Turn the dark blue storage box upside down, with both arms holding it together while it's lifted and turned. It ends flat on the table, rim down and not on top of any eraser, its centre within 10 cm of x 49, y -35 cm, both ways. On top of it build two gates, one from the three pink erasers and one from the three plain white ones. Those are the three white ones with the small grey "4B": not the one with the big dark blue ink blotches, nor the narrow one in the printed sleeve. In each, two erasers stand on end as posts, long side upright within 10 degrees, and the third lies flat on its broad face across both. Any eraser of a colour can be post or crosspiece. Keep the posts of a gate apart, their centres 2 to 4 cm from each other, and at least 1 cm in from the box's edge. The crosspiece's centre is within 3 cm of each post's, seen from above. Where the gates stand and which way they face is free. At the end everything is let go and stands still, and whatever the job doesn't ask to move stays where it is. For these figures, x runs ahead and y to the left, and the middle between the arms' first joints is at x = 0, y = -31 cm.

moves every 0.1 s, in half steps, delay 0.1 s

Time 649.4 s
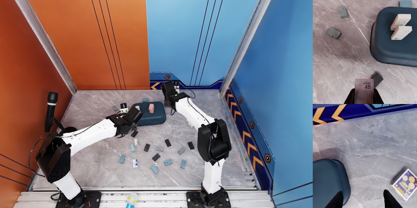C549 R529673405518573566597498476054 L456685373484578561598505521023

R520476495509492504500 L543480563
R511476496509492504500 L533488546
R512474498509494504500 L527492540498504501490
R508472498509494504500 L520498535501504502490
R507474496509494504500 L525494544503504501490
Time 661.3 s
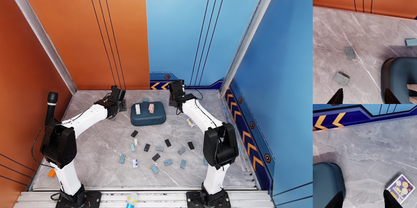C549 R533669405514570570598500480054 L440680403487571569599502516055

hold
hold
hold
hold
hold
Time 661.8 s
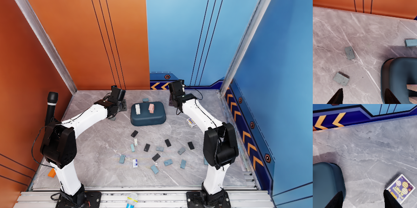C549 R533669405514570570598500480054 L440680403487571569599502516055

hold
hold
hold
hold
hold
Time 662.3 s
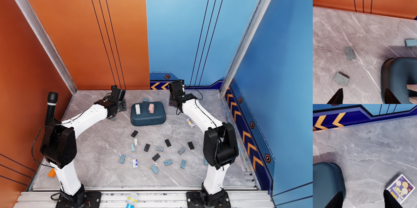C549 R533669405514570570598500480054 L440680403487571569599502516055

done
